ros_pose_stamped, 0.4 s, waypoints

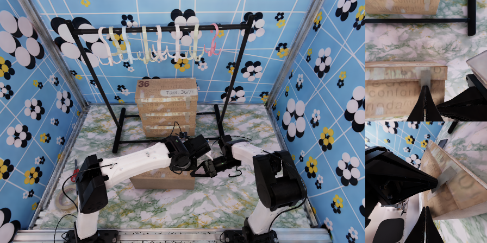R 218 -91 136, -24 93 -29, 50 -14 -85, 0. L 259 -54 148, 38 -7 -92, -2 -100 6, 0. Camera -118 -51 879, 64 1 -77, 0 -100 -1
right_pose: {position: {x: 0.2184, y: -0.0912, z: 0.1360}, orientation: {x: -0.752, y: -0.282, z: -0.064, w: 0.592}}
right_gripper: {position: 0.0000}
left_pose: {position: {x: 0.2588, y: -0.0542, z: 0.1481}, orientation: {x: 0.981, y: -0.002, z: 0.192, w: 0.033}}
left_gripper: {position: 0.0000}

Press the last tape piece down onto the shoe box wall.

right_pose: {position: {x: 0.2189, y: -0.0927, z: 0.1265}, orientation: {x: -0.760, y: -0.295, z: -0.068, w: 0.575}}
left_pose: {position: {x: 0.2601, y: -0.0549, z: 0.1529}, orientation: {x: 0.979, y: 0.001, z: 0.199, w: 0.040}}
